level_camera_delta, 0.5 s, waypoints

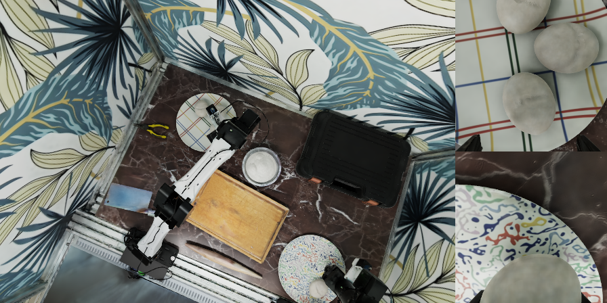R 388 862 -321, 13 99 8, 70 -3 -71, 60. L -20 835 204, -24 90 35, 82 -1 57, 78. Camera 909, 0 99 15, 100 0 0

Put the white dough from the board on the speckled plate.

R498519503503499500489 L500500500500500500501
